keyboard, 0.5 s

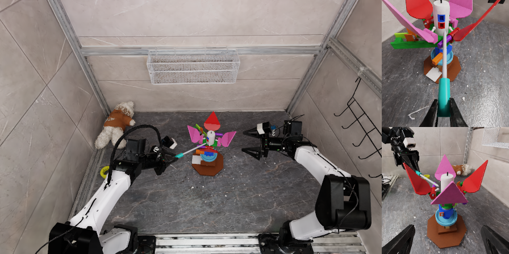R 232 659 471, -96 17 24, 24 -1 97, 86. L -71 691 409, 76 50 41, 49 -3 -87, 14. Camera 897, 0 77 64, 100 0 0

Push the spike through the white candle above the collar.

R> x1 L> x14
